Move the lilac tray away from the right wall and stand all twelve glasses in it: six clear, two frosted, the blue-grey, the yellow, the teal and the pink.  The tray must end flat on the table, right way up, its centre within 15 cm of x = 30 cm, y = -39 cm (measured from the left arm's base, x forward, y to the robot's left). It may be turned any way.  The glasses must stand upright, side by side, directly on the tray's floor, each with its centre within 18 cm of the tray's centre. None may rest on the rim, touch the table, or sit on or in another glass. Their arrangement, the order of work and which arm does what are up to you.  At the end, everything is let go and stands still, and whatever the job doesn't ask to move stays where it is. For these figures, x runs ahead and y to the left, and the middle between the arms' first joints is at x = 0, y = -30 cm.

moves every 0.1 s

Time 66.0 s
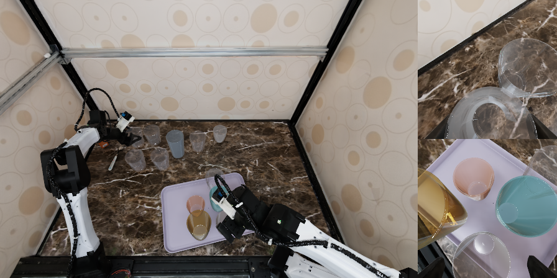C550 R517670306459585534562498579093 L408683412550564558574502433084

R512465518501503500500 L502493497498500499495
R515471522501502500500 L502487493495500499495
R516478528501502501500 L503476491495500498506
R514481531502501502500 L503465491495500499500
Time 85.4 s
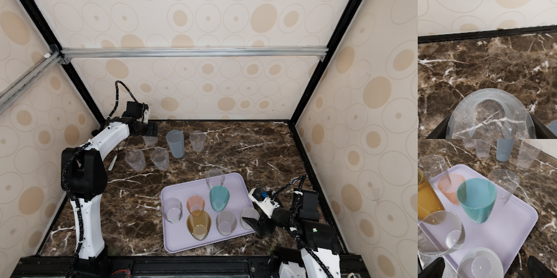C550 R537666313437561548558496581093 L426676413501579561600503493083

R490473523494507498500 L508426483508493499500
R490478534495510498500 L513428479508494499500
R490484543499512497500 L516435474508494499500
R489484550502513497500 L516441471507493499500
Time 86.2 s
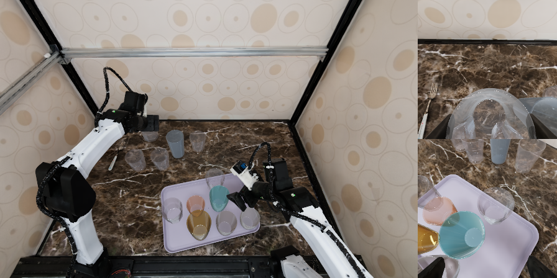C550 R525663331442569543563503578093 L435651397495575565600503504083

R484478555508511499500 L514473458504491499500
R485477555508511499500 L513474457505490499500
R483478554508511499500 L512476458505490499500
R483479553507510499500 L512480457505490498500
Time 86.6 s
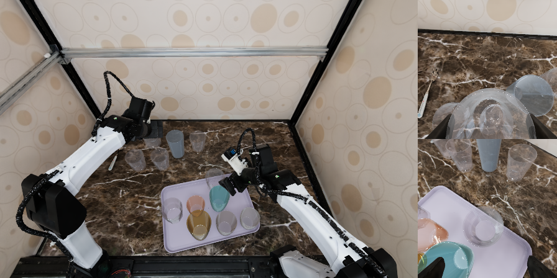C550 R519662343446571546566502575093 L441647384491575565599504510083

R482481553507510499500 L512484458505489498500
R482482553506510499500 L511488457505489498500
R482485552506510500500 L511491458505489499500
R482487551506510500500 L510494459505489499500
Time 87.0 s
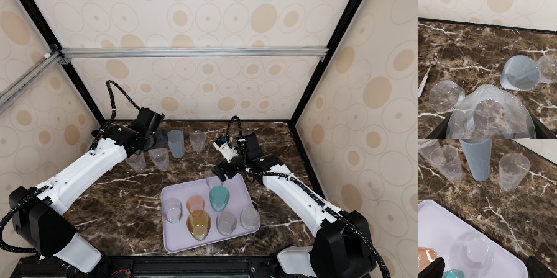C550 R512663356450572547570502571093 L447647371488575565599503515083

R482490551506510500500 L509497460505489498500
R481491551506509499500 L508500460505489498500
R481492551506509499500 L507504460505489498500
R481493550506509499500 L508505461505489498500
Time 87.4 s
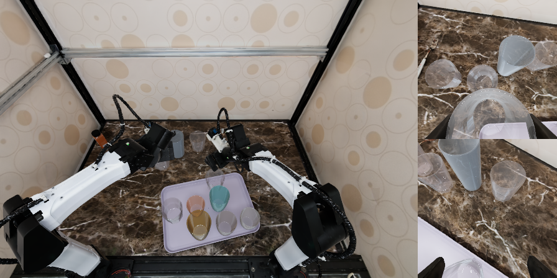C550 R506666368453574548573502568093 L453651359485574565598502521083

R481494549506509500500 L508508463505490498500
R481494548506508500500 L507510465505490498500
R481494549506508500500 L506514467505491498500
R480494549506508500500 L506515469505492498500
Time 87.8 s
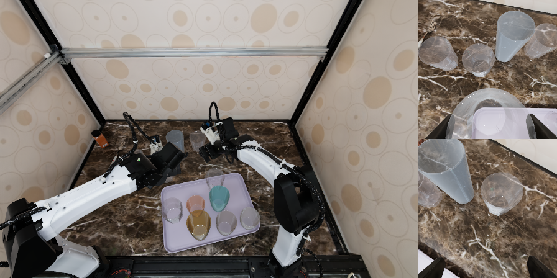C550 R500669380456575550576501565093 L458658348482575564597501525083

R480495548505507500500 L506519473505493499500
R481496544505507499500 L506519478505495499500
R488495532504506499500 L502512486505495499500
R491496526503506499500 L500512492505496500500
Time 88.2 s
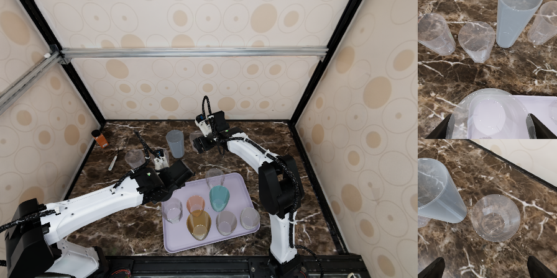C550 R494671392456574552577501564093 L461666341482575563596501527083

R492495524503505499500 L499512495505497500500
R492494525503505499500 L499514495504498501500
R492496522503505499500 L499513496503498502500
R494496518503505498500 L499510498503498502500
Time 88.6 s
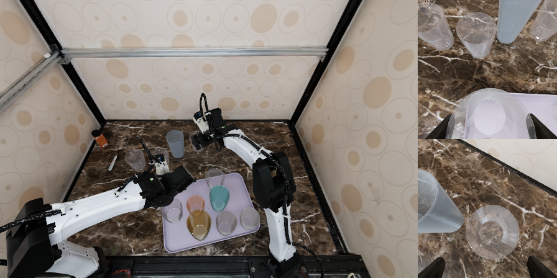C550 R491672397457573553578501563093 L462670339482575564596500528083

R495495516503504498500 L498510499503499502500
R496494515503504499500 L496509498503499503500
R497494515503504499500 L496508498503499503500
R497494514503504499500 L496507498503499503500
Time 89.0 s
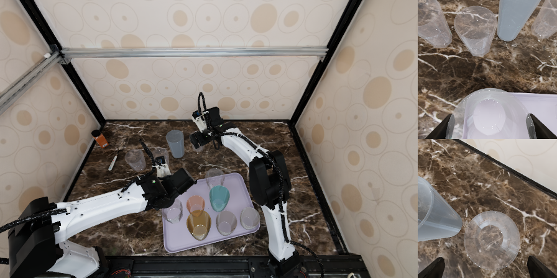C550 R490672399457574553578500563093 L462673339482575564596500528083

R497494515503504499500 L495508498502499504500
R497494514503504499500 L495507498502499504500
R498493512503504499500 L495504499502499504500
R500493509503504499500 L495502499503499503500
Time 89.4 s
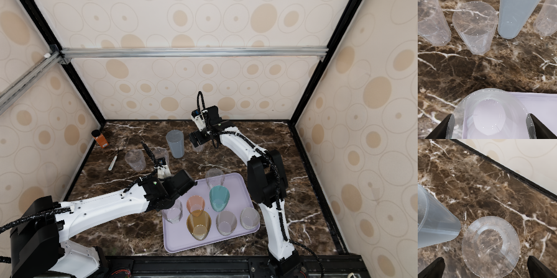C550 R489673401457574552578500563093 L462675339481575563596500528083

R500493508503504499500 L495501498503499503500
R500492508503504499500 L495500498503499504500
R500492508504504499500 L495499498503499504500
R500493506503503499500 L495499498503499504500
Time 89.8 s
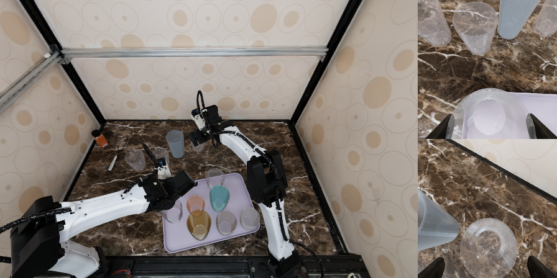C550 R489672402459573554579499561093 L462675339481574564596501528083

R500496504502502500500 L495500499502499503500
R500496504 L495500499
R500498503 L497499500
R500499502
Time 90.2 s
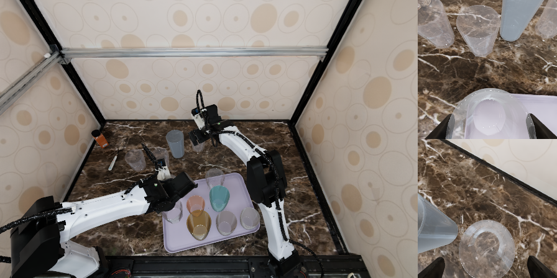C550 R489671403460573555580498560093 L461675339479573565596502529083

hold
hold
hold
hold
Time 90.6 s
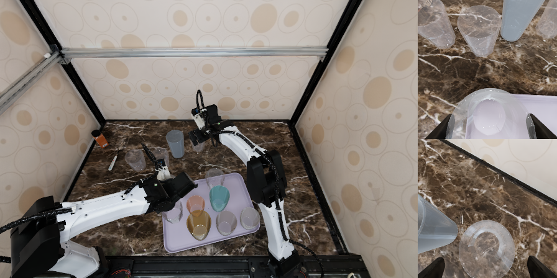C550 R489671403460573556580498560093 L460675339478573565596503529083

hold
hold
hold
hold
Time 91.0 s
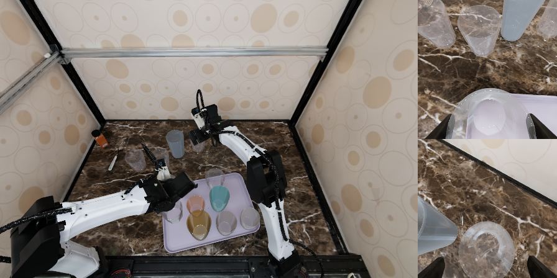C550 R489671403459572556580498560093 L460676338478573565596503529083

hold
R496510505501500500500 L504504502503500498500
R492518510503500501500 L507509504506499497500
R492528512502500501500 L504516502504500499500
R492533510500500500500 L501521499501500501500
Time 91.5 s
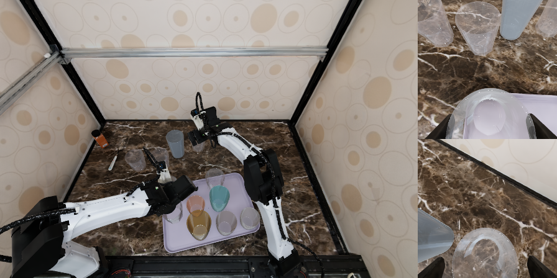C550 R487676406459571557580498560093 L461679338479571567596502528083

R495530505 L500516500
R497525501498500498500 L501509501
R498513499 L503503502
R499506498 L502502502
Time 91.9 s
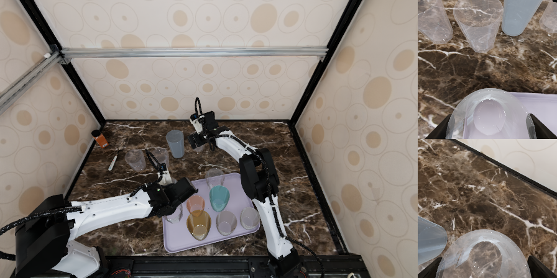C550 R486683407459572556580498560093 L460681338478572566596503528083

R499502498 L501502501
R499501498
R499502498500500499495 L500503500
R499502498500500500495 L499504500
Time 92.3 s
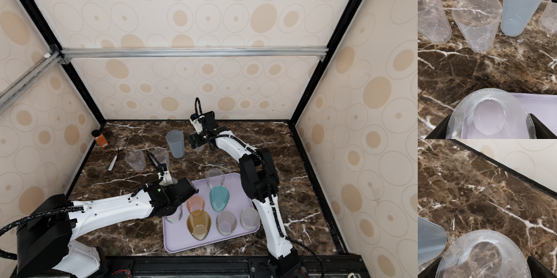C550 R486683408459572556580498560090 L461682338478571567596502529083

R499502498500500499492 L499504500500500500514
R499502498499500499492 L499502500500500500510
R500502497499500499492 L500502500500500500507
R501502498499500500492
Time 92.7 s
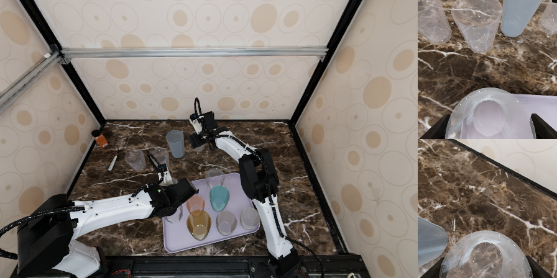C550 R486683408459572557580498560084 L461682339478570568596501529092

R501502498499500500495 L499502499
R501502498499500500495 L499502498
R501502498499500500506 L499502498
R501502498 L499502499
R503498495497500499500 L496495496497501503500
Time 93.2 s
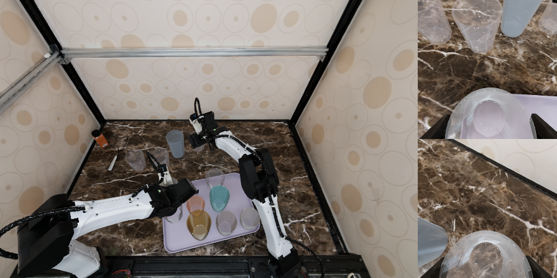C550 R486683408459572557580498560083 L461682338478570568596502529092

R505494491495500497500 L493490494496501505500
R506482490495500497500 L494478496495503505500
R508470489495499497500 L498466499495505503500
R511457488498499499500 L501458508495508499500
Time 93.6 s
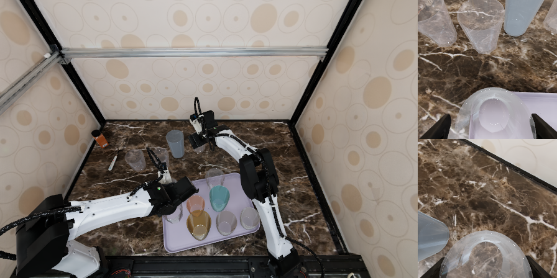C550 R487683405461576553580499560084 L460678338476572566596508527092

R514444490501498501500 L501455513495511497500
R520436490505498503500 L495463523494512496500
R524430490508497504500 L493469528494514496500
R531437488509497504500 L490479532493515496500
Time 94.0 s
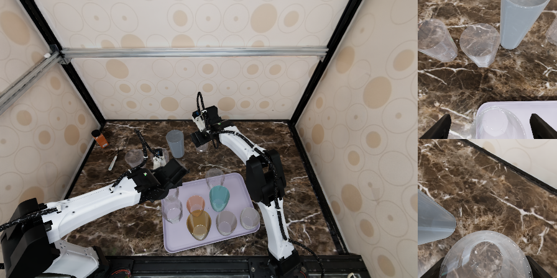C550 R492673401461576552579499561084 L456669345481575563598507521092

R535449486508497504500 L491483534494516495500
R535462484507496503500 L489486533495516494500
R533468484507496503500 L488487533495516494500
R532469485508495503500 L486488531495516494500
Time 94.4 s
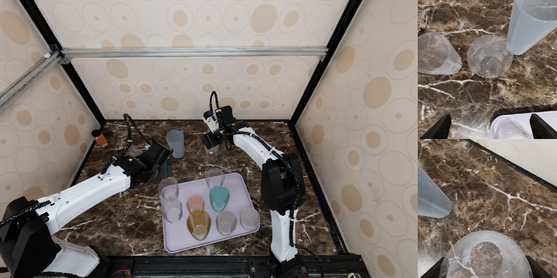C550 R505670394462577550580500561084 L447669354487581557599507513092

R531468485509495504500 L484488530495517494500
R531468484510495504500 L481490527495517495500
R530470482510496504500 L478492524496516495500
R527471479509496503500 L476492521496515496500
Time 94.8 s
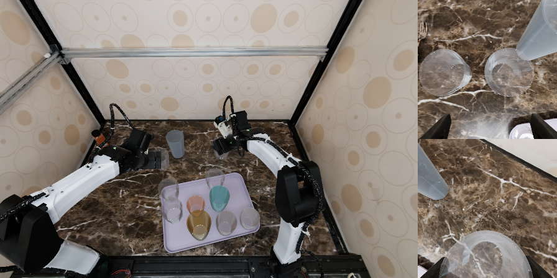C550 R516670386461577550579500561084 L436669361493585552600506504092

R525473478509496503500 L474491518497515496500
R523474476509496503500 L473491517498513496500
R522476474508496503500 L472491517499512496500
R520477472508496503500 L475492518501509497500
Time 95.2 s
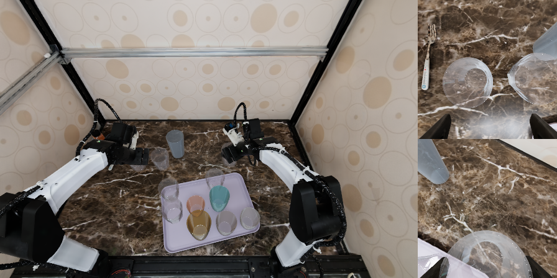C550 R526669375461577550579500561084 L423670365496588548600505499092

R517478470508496503500 L478492519503507497500
R514480467507496503500 L483494518504505497500
R512482467506496502500 L487494519505504496500
R509483466506497502500 L493496518506503496500
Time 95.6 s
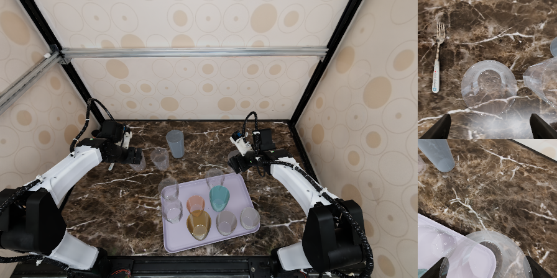C550 R531668364460576552579499561084 L416672367496589545600506498092

R508486463504497502500 L498497516505502496500
R506489460503497502500 L502495514506503496500
R505490460503497502500 L503494512505503496500
R504493460502497502500 L503492511505503496500
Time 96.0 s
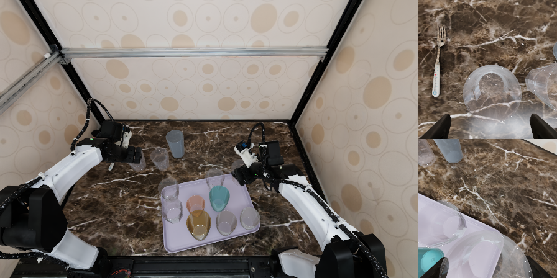C550 R534667351460575553579499562084 L415673369496589546600505498092

R504495460502497502500 L502492509504502497500
R502497461502497502500 L502492509504502497500
R501500464503497502500 L502492509505502497500
R500498475502498502500 L502492508504502497500
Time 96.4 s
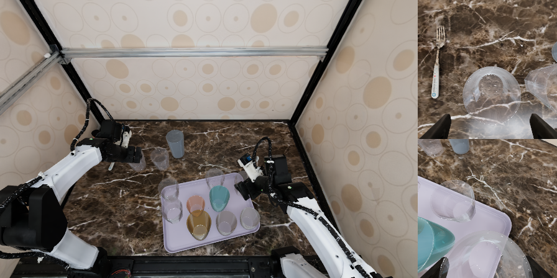C550 R536669339460574554579498562084 L415673370497588547600504497092

R498501482502498502500 L502493507504502498500
R496503486503498501500 L502494505503501499500
R496503488503498501500 L501495504
R497501495504499502500 L501496502
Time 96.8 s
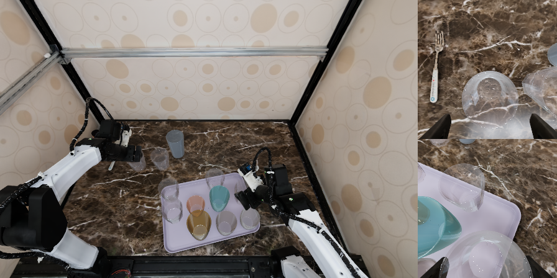C550 R536673332459575552577499563084 L416672371499587549600503496092

R498498503505500502500 L500496501
R497499504505500502500 L500497500
R497495506505500502500 L500497500
R497493507505500502500 L500498500
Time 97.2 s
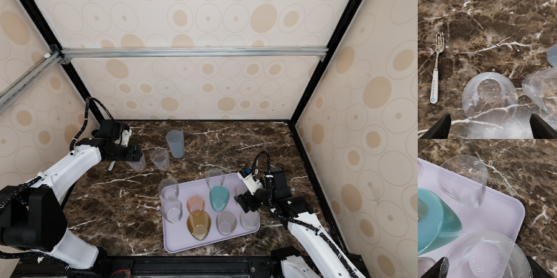C550 R536676331459575551577499563084 L416672371499587549600503496092

R497493507505500502500 L500498500
R497497506504499502500 L500498500
R497498505503499501500
R497495506504499501500
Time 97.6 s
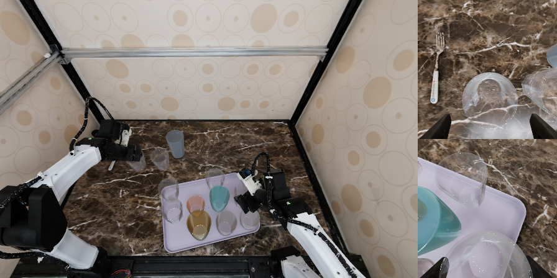C550 R536678331459575551577499563084 L416672371499587549600503496092

R497493506504499501500
R497492506504500501500
R498491506504500501500
R498491506504500502500
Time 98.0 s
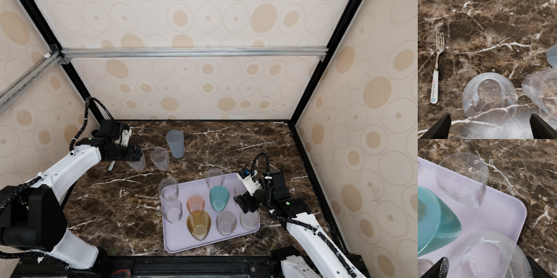C550 R535678331458575552577499564084 L416672371499587549600503496092

R498491506504500502500
R498492505503500502500
R499493504
R499494502
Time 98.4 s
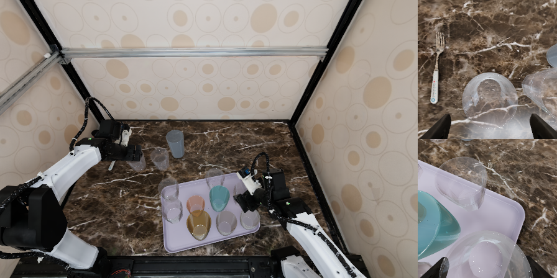C550 R535677332458574553577498563084 L416672371499587549600503496092

R499495502
R498495501
R498495501
R499496501
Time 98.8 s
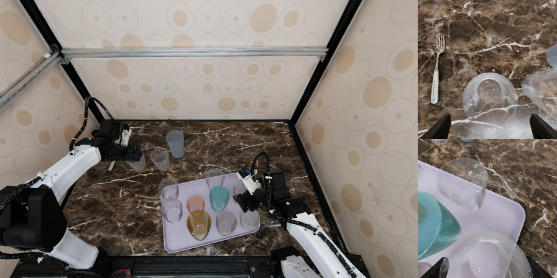C550 R535677332458573553577499564084 L416672371499587550600503496092

R499496501
R499496501
R500497502
R500498501
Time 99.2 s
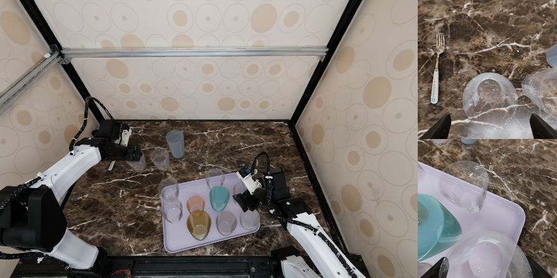C550 R534676332457573553577499564084 L416672371499587550600503496092

hold
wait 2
R500505502503500501500 L500509505501500500500
R499509504505499503500 L500518511502500499500
R500518502503500502500 L500528514
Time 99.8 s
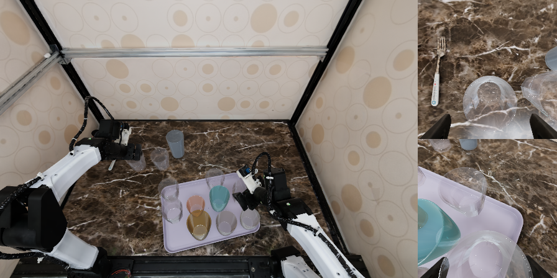C550 R534676334456570556577498564084 L416671373500585552600503496092

R501527497 L501541513499500500500
R500522496 L500545507496500500500
R500516497 L500541503495500500500
R500511497 L500528501496500500500
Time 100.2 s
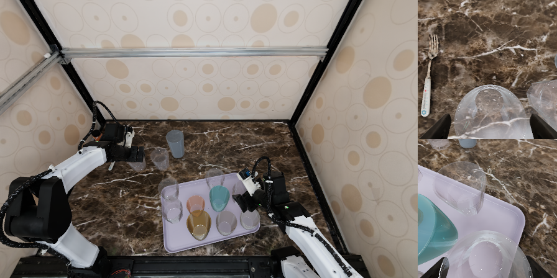C550 R534679334455568557577497564084 L416679375499586551600503496092

R500512496 L500520501
R500513495497499499500 L499518499
R501514495496499499500 L499518498
R501514495496499499500 L499518498497500500495
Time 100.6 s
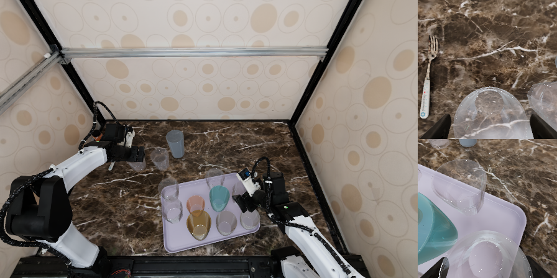C550 R534680334455569556577498564084 L416680376499586551600503496091

R500512496 L499518498497500500495
R500507498500500499514 L499517497497500500492
R500503500500500500511 L500511497497500500492
R501503499500500499507 L500504499499500500492
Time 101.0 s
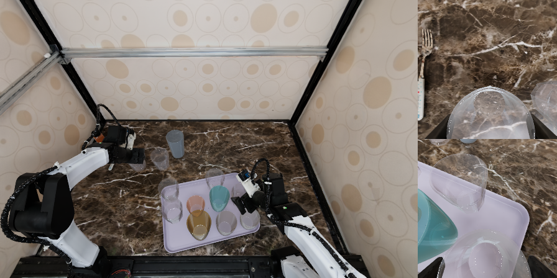C550 R534682333455569556577498564093 L416683375499587549600503496084

R502503499 L499502499500500500492
R501504497 L499502499500500500495
R502504497 L500502499499500500495
R502504497 L500502499499500500506
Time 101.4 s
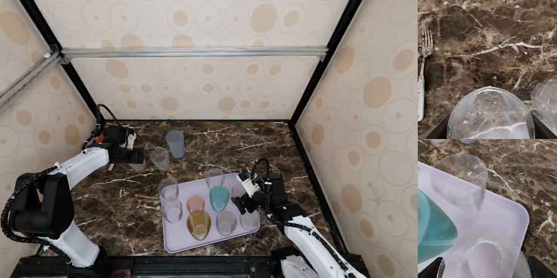C550 R534682333455569556577498564093 L416683376499587550600503496084

R502503498 L500502499
R501496497498500499500 L499496496498500500500
R502489495497500499500 L499489493496500500500
R502475497 L500478491496501500500
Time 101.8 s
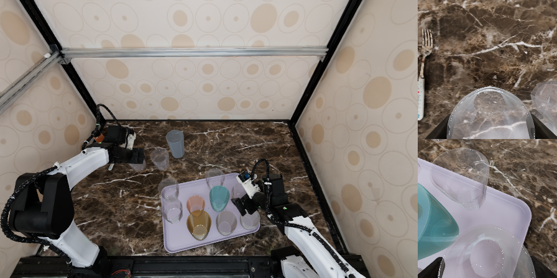C550 R534682332455571554577499564093 L416683375499588548600503496084

R501460501501501500500 L501466489496501500500
R500452503 L503455487499502500500
R501453499 L505445485502503500500
R501456498499501500500 L508442479504504500500
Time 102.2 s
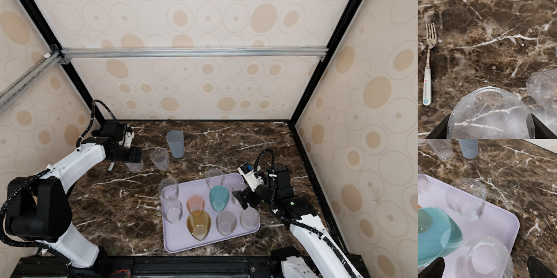C550 R534667334455568557577497564093 L416676371500590544600503496084

R500456498499501500500 L511443475505505500500
R493460504499502501500 L513451469504505500500
R486463509499502501500 L516457465503506500500
R478476517499502502500 L517464462503506500500
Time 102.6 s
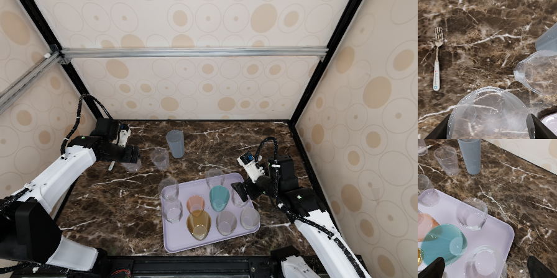C550 R530654336453566559576497565093 L419664363501588547600503492084

R475485523499503502500 L516471458502506500500
R473492529501504502500 L515478455500506500500
R470489535504505503500 L515481455500506500500
R469483539508505504500 L515482455500505500500
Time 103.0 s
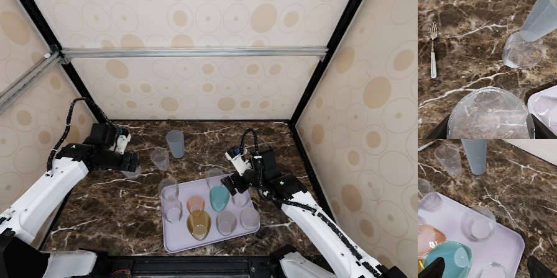C550 R521658342453570554575500566093 L423659351504588547599503486084

R468481541509505505500 L515483454501505500500
R467481541510505505500 L515484455501505500500
R466481541510505506500 L514484456501504500500
R465481541510505506500 L514485457500503500500
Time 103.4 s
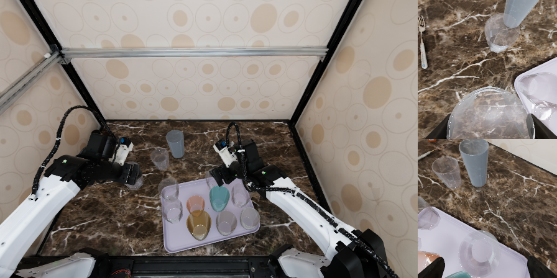C550 R511658351452567557576499565093 L430655338509588547598502478084

R465481541509504506500 L514486458500502501500
R465481540509504506500 L514487458500502501500
R465481539509504506500 L513488458500501501500
R465482538508504506500 L513488459500501501500
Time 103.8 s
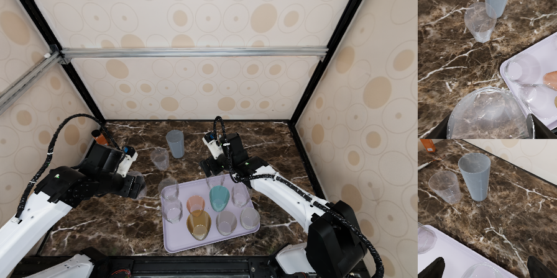C550 R500659361451564559576499565093 L437652326513588546596502471084

R464483538508504506500 L513488461501500501500
R464483538508504505500 L514488463501500501500
R464484537507503505500 L514486465502499501500
R465485537507503505500 L516483468502499500500
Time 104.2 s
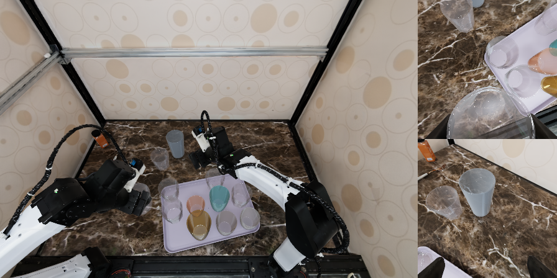C550 R489659370449561561576499565093 L445651313515589543593502463084

R465486537507503505500 L518479471504499498500
R465487536506503505500 L519477473504499497500
R464487535506503505500 L520480473504498498500
R464487534506503505500 L520485474503498499500
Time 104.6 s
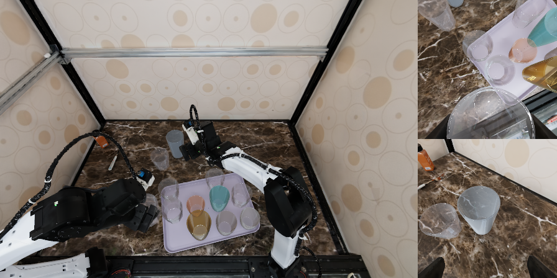C550 R479660380448559562576498565093 L455647302520588543590501456084

R465488534505503504500 L519488475504497499500
R468488531505503504500 L519495478504497498500
R471489528504503503500 L520498479504497497500
R477492522502503502500 L520506485504498497500
